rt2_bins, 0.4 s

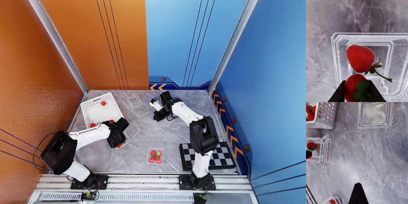R 365 -69 129, 12 54 -83, 62 -69 -36, 0. L 223 175 42, 10 7 -99, 59 -81 0, 35. Camera -132 -66 892, 65 1 -76, 1 -100 -1

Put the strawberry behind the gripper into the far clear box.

0 128 128 128 128 128 128 253 128 128 123 128 128 128 170
